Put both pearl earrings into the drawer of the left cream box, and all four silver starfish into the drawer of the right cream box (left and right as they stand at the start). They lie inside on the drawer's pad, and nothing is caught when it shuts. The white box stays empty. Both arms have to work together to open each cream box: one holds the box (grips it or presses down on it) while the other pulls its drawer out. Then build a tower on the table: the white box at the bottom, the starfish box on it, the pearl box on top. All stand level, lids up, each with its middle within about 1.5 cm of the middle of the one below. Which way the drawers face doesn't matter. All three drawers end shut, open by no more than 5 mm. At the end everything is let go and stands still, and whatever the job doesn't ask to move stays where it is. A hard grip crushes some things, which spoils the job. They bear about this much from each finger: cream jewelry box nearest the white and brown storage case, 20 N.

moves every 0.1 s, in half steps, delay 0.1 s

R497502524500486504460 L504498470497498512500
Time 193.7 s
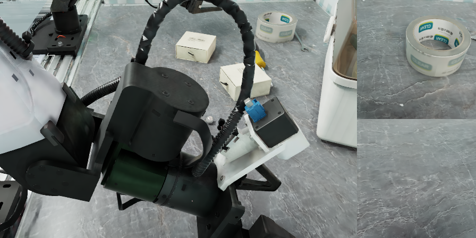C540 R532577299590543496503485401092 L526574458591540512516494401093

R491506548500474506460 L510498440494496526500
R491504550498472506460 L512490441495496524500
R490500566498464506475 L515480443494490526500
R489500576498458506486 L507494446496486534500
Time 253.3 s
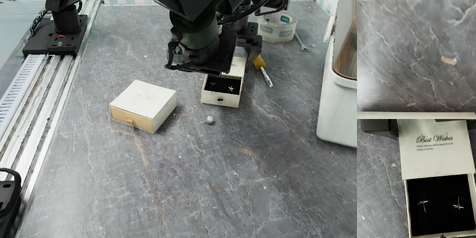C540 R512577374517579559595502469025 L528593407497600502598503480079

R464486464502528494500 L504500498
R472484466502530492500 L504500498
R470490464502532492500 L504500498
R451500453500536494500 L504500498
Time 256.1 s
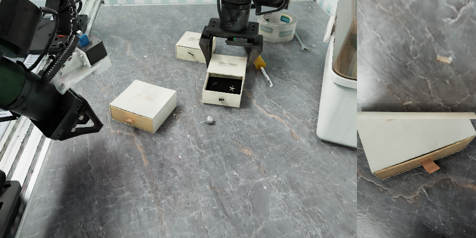C540 R466586347543580543570500429025 L528593406498600501598502480079

R515500487498512494500
R513500489498510496500
R508500492498506498500
R504500494
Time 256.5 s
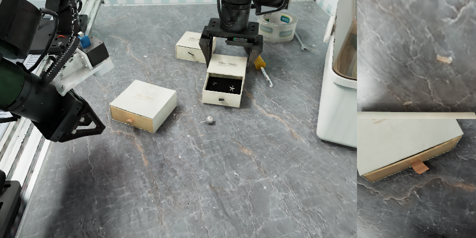C540 R468586346546579540567499426025 L528593406498600501598502480079

hold
hold
hold
hold
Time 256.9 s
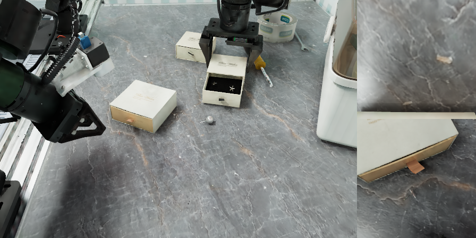C540 R468586346547579540567498425025 L528593406498600501598502480079

R507506510500514500500
R517510519500530500500
R526512528502542498500
R534500542510548497500
R539486552518552493500
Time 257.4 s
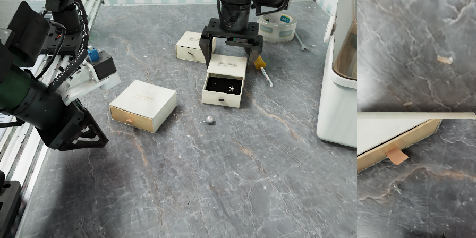C540 R469591344550583526557492418025 L528593406498600501598502480079

R539482556523552491500
R527482546518538493500
R520492531516526493500
R517496523514516495500
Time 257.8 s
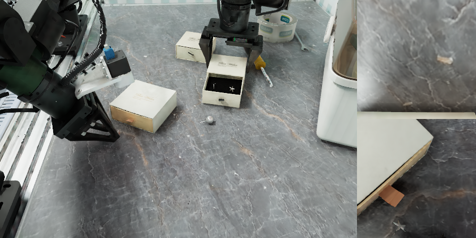C540 R473592349557581517536494407025 L528593406498600501598502480079

R515502523510512495500
R513506521506510496500
R513506521506508496500
R515504523506506496500
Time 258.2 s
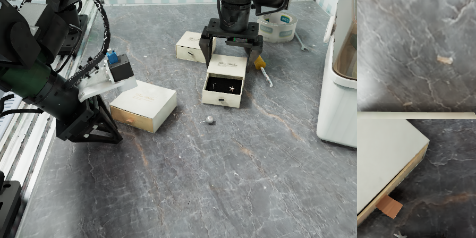C540 R474595350558580515531495405025 L528593406498600501598502480079

R513500525508506496500
R511498521506504496500
R507498514
R503498510
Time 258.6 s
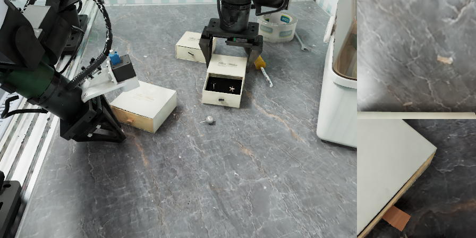C540 R475595352560579516530497405025 L528593406498600501598502480079

R504498508
R504498508
R504498508
R502498506
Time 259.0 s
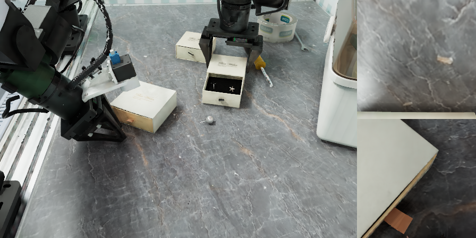C540 R475595352560578516529497404025 L528593406498600501598502480079

R502498504
hold
hold
hold
R500500502500500500474
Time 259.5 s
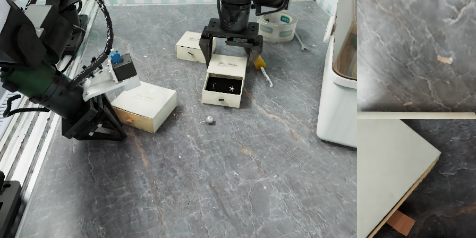C540 R476595352560578516529497404025 L528593406498600501598502480079

R500500502500500502474
R500500502500500502492
R498502500500500502494
R498502498500498502494
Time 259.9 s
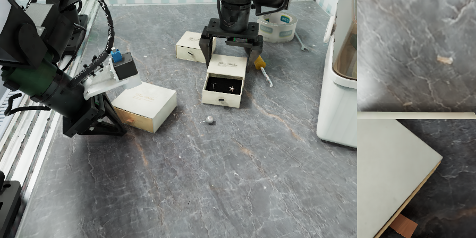C540 R476594353560578516529498404006 L528593406498600501598502480079

R498502498500498502494
hold
hold
hold
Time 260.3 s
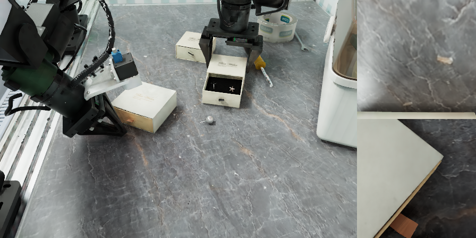C540 R476595353560579516529498404006 L528593406498600501598502480079

hold
R498484498
R498468498
R498452498
R500446500
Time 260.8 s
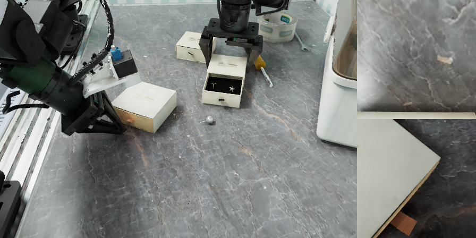C540 R476591353560578518529500404006 L528593406498600501598502480079

R500446498
R498450492492500500494
R522456503492486500494
R545460519492470500494
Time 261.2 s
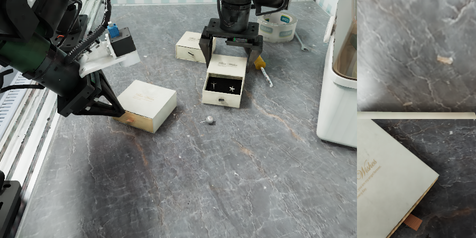C540 R476584354560578519529501404006 L528593406498600501598502480079

R562466532494456500494
R565466552496444498494
R562466570502436498494
R561468578504434496494
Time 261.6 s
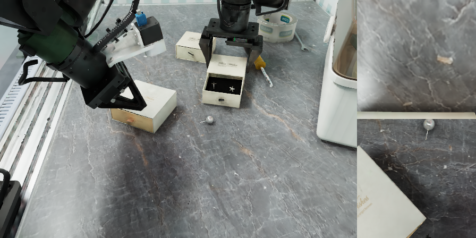C540 R487580354555580523542497409006 L528593406498600501598502480079

R559478580504432496494
R559482578504432496494
R561484578506432496494
R563482578508432494494
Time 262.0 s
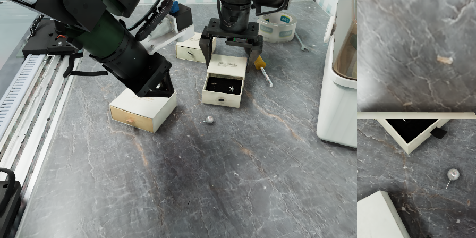C540 R498579362546582536564498423006 L528593406498600501598502480079

R561482578508432494494
R560484576508434494494
R558486572508434494494
R556492565506434496494
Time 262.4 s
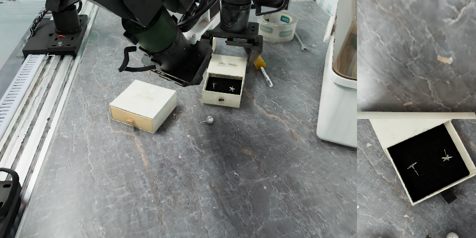C540 R511578370535581548582499443006 L528593406498600501598502480079

R551498559504436500494
R541504555504440502494
R520506541502450504494
R493524524502466506494
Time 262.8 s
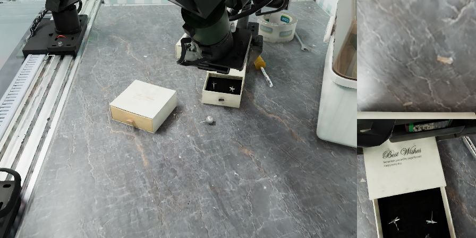C540 R525577380522579558595497468006 L528593406498600501598502480079

R477536511502478506494
R476542507502486506494
R478546505502490506494
R484544505502492506494
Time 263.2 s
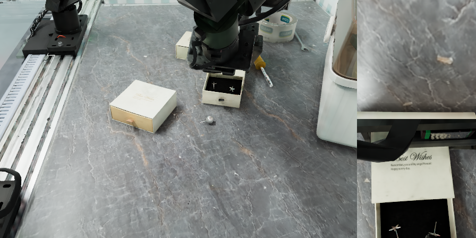C540 R523580380517579559597498475006 L528593406498600501598502480079

R488536507504494504494
R487532509504494504494
R488532507504496504494
R488534507504496504494
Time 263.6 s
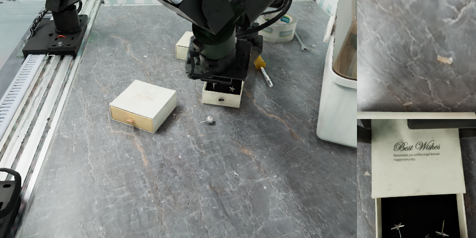C540 R522584380516580558597498476006 L528593406498600501598502480079

R488530507504496504494
R490524507504496504494
R489518509504496504494
R489516509504496504514
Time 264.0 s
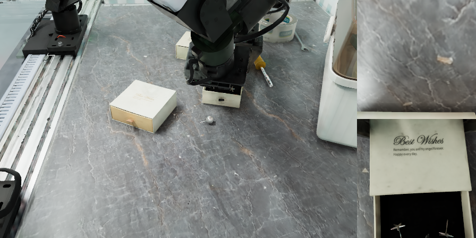C540 R522586380517579559597498476006 L528593406498600501598502480079

R490516507502496506514
R488518507502496506512
R488516505502496506500
R492508506
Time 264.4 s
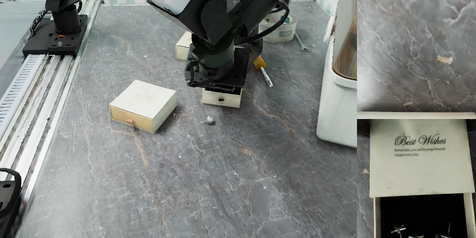C540 R521587380515579559597499477020 L528593406498600501598502480079

R496502504
R498498504
hold
hold
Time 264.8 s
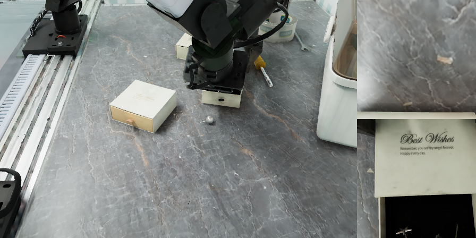C540 R521588380514579560597501477020 L528593406498600501598502480079

hold
R502474498
R500450496
R500426496
R502400498
R486412525506502492506
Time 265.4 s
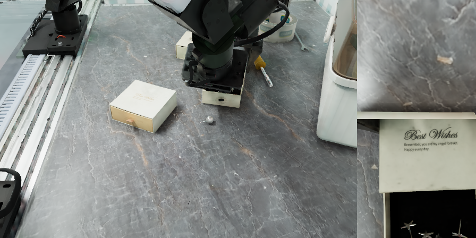C540 R520586380512580559597503477020 L528593406498600501598502480079

R469442548511506491506
R452476565510510493500
R461494552508512496500
R471490550510518493500
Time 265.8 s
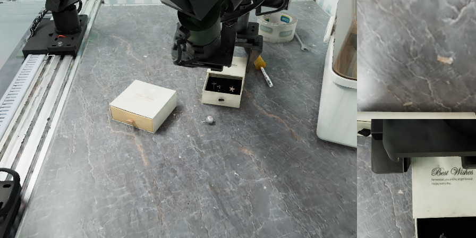C540 R514580387512578562598502479025 L528593406498600501598502480079

R479482555515522489500
R472484562517524487500
R477478555515518489500
R481474557517520487500
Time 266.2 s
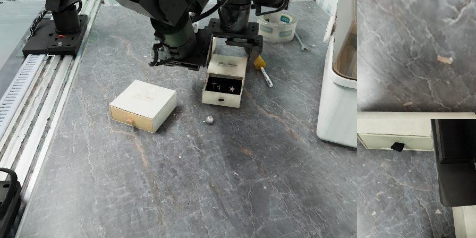C540 R504584397515575564597501475025 L528593406498600501598502480079

R481476557517522487500
R472486560517524489500
R475488551515520491500
R483494555515522491500
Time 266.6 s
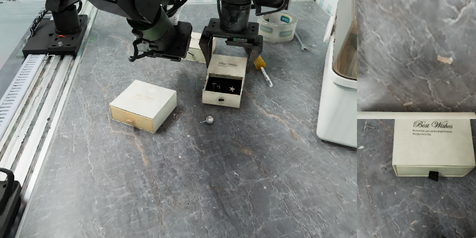C540 R496583406521570568596500471025 L528593406498600501598502480079

R488502559514524493500
R486506567515524491500
R486498561514520493500
R502480562519520491500
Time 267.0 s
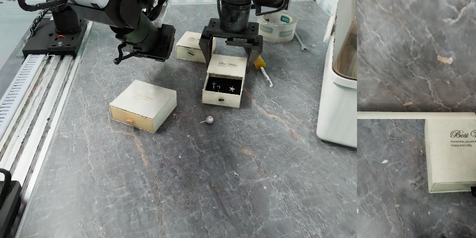C540 R491588412525569568594500466025 L528593406498600501598502480079

R518468561521520489500
R522466561519520489500
R517472553517518491500
R511476545515514491500
